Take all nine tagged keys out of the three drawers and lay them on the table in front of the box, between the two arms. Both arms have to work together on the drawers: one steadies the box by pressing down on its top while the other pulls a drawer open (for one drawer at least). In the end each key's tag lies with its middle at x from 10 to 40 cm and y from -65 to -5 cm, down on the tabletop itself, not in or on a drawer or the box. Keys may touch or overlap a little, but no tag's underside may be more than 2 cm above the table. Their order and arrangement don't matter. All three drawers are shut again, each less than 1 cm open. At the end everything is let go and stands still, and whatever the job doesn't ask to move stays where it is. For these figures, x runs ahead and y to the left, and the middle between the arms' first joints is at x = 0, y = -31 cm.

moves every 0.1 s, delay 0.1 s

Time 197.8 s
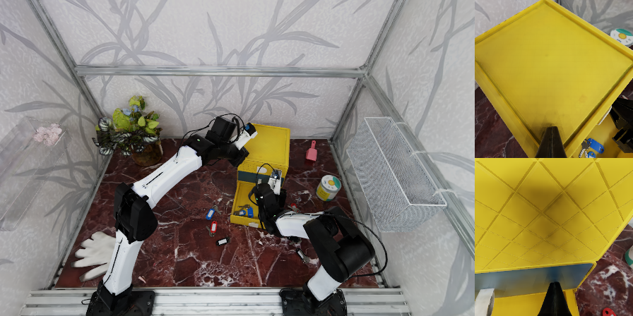C550 R539696379528537589596497471000 L511667392560567544559500419000

R498497501 L501508500
R499498501 L501508500
L501508500
L501508499
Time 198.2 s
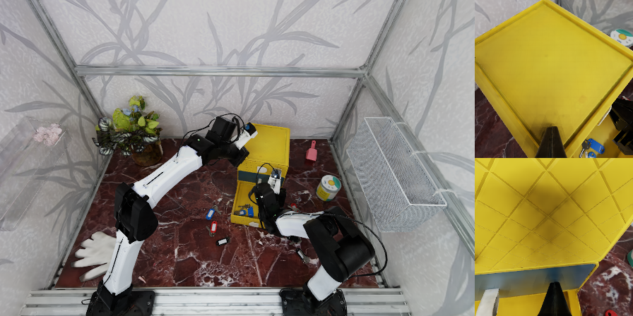C550 R538695379527537589596498472000 L511667392560566544559500419000

L500508499
L500507499
L500508499
L500508499
L500497499
L500486499
L500474499
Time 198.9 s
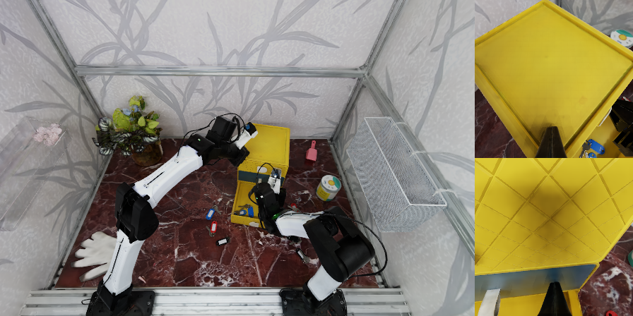C550 R538695379527536589596498472000 L512667392560568543559499419000

L498464497
L498455497
L497448496505500496500
L497449495507500494500
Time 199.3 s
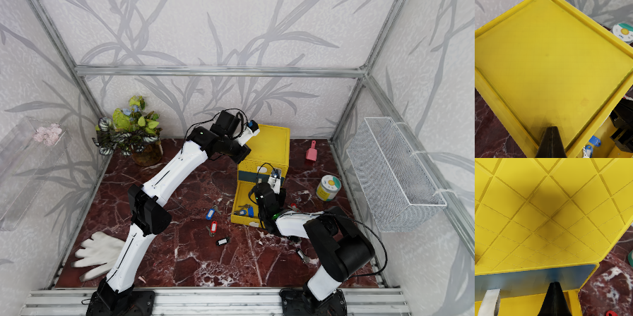C550 R538695379527536589596498472000 L512665394557572540559498419000

L496455493506500494500
L499456497508500493500
L502452501510500491500
L504451503511500490500
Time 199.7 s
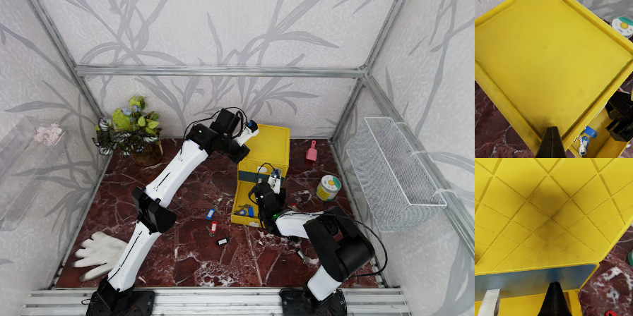C550 R538695379527536589596498472000 L510666391554576536559496420000

L505453504511500490500
L505457504510500491500
L504464503509500492500
L503471501507500494500
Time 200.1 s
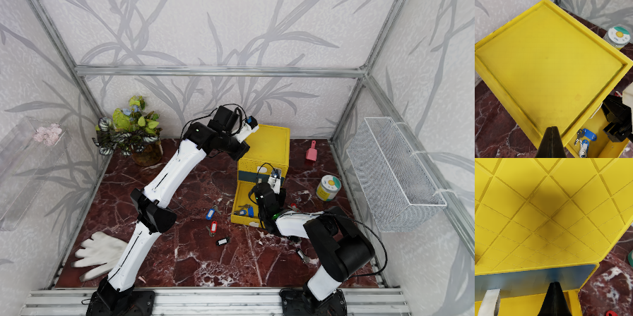C550 R538695379527536589596498472000 L511659392557571541559498419000

L502478499505500496500
L500482498503500497500
L499488498
L500495499
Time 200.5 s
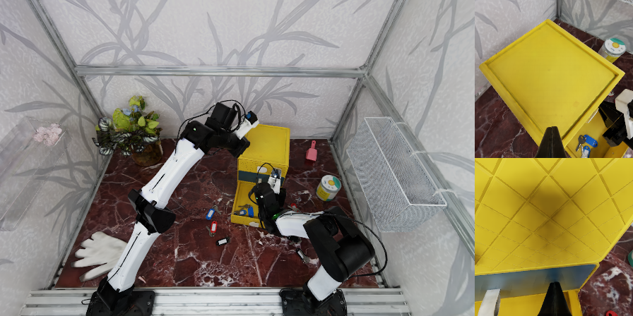C550 R538695379527536589596498472000 L511654392560567544559500419000

hold
L501503499
L500503500
L500504500
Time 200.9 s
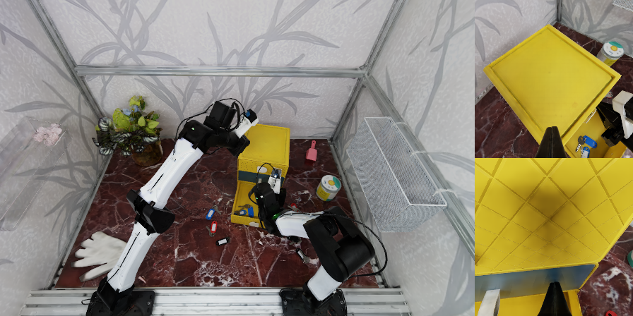C550 R538695379527536589596498471000 L511652392560566545559500420000

L500506500
L500507499
L500508500
L500508500
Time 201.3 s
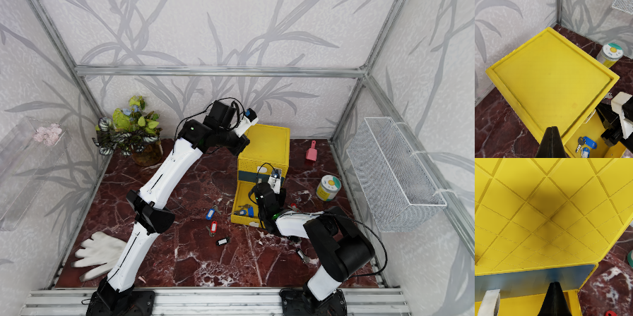C550 R538695379527536589596498471000 L511652392561566545559500420000

L501508500
L501507501
L501507501
L501507502
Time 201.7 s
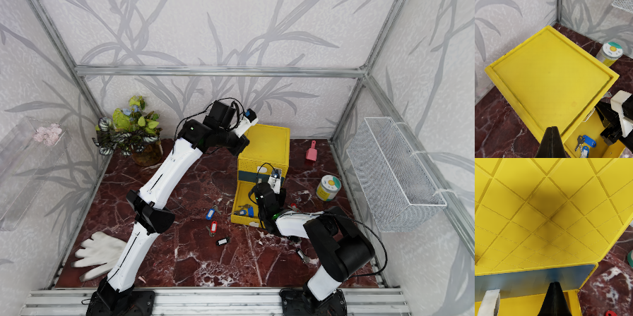C550 R538695379527536589596498471000 L511652392560566544559500420000

R499501502 L492506493500498500540
R499501502 L490505491500498500540
R498501504 L479495481503496498540
R497501506 L478463486512495492525
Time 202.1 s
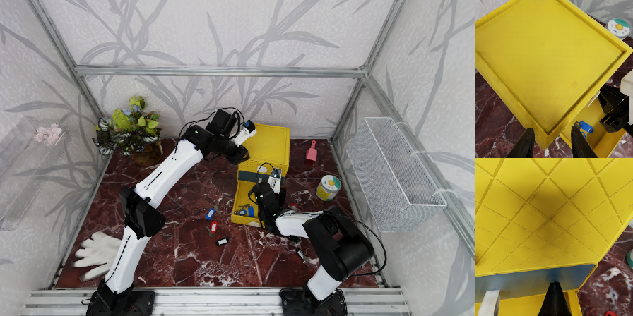C550 R538695380529536589595497470000 L507665387555575536560495420047

R496501508 L472456481514493491517
R495501509 L469459481514492491505
R494501510 L468469481512491493500
R494501510 L468480480510490494500
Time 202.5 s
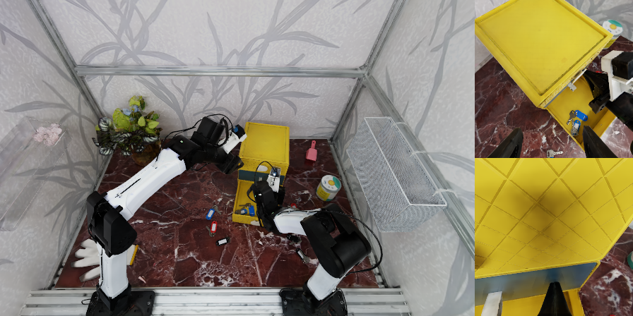C550 R538695382530535589595497469000 L498659377557570543563497422064

R494501511 L469486479510489495500
R494502510498497501500 L469489477509489496500
R495502508498497501500 L474491475510488495500
R496503505498497500500 L478493473511487495500
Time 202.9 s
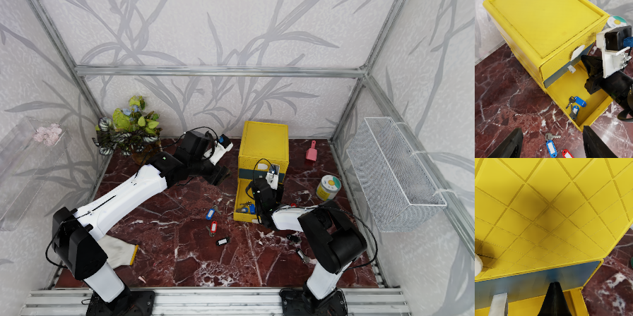C550 R537695384531535589595497468000 L488661368553568550570498428064

R496503503498497500500 L482498471510487495500
R496504502498497500500 L483501471510486495500
R497504502498497501500 L483503473510484494500
R497504502498497501500 L483504474510484494500
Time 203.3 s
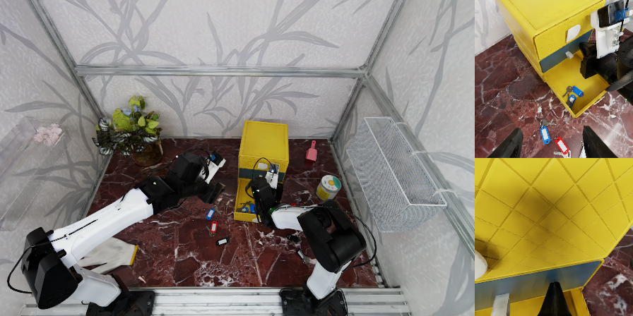C550 R537694384531535589595497468000 L484666355550565557575500434064

R497504501498497501500 L484505475510483494500
R497503501498497500500 L484506477510482494500
R498503500 L484507478509482494500
R499503500 L486512480509482494500
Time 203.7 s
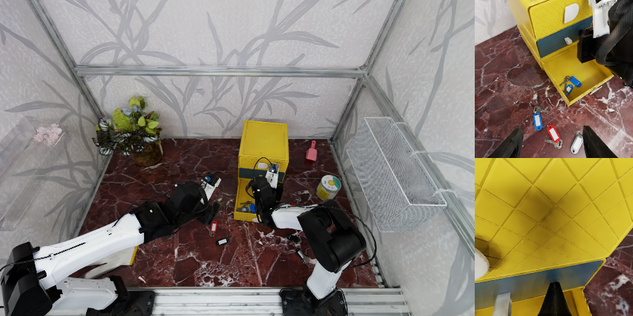C550 R536695385529536589595498470000 L482673343545562564581502442064

R499502499 L488515482509482494500
R500502499 L490515486508483494500
L493517490508484494500
L496516494508484494500
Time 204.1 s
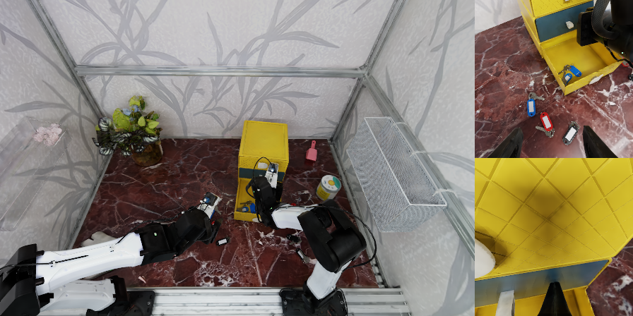C550 R536695385527536589596498472000 L482681335539559570587502450064

L498519495507486495500
L497513499506488496500
L495509501506489496500
L496506502506490495500
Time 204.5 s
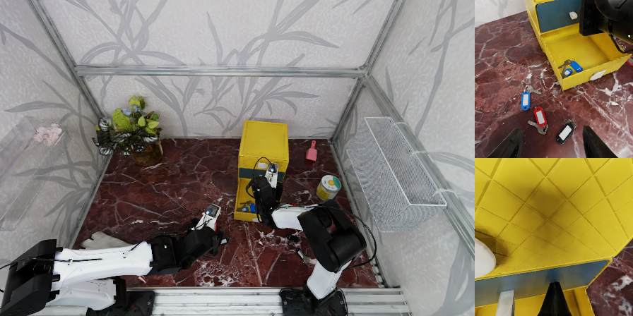C550 R536695385527536589596498472000 L484687332535557575590502457064

L496509500506492497500
L495510500505493498500
L494507501505493499500
L495505501505493498500
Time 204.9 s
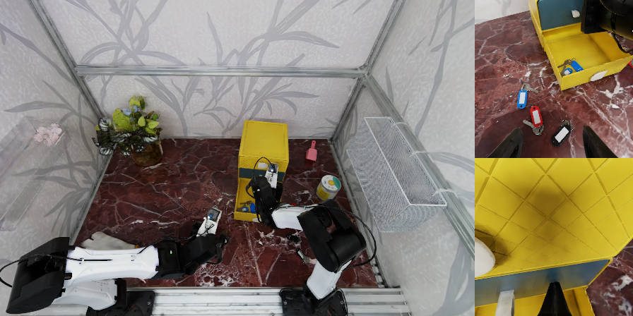C550 R536695385527537589596498472000 L485691331533555576592501460064

L494505501504494499500
L493506501504494499500
L492506501504494500500
L492505501504495500500
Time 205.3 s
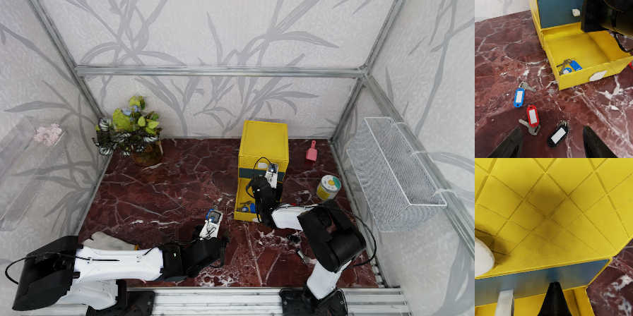C550 R536695385527537589596497472000 L486693330532554578592499462064

L491502502504496500500
L490500503504496500500
L490499503504496500500
L490499503504496501500
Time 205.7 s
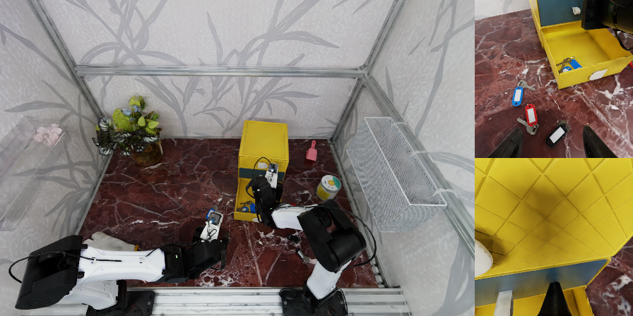C550 R536695385528536589596497471000 L487694330532554578593499462064

L490499503504496501500
L492499502503497501500
L495498502502498500500
L498497501
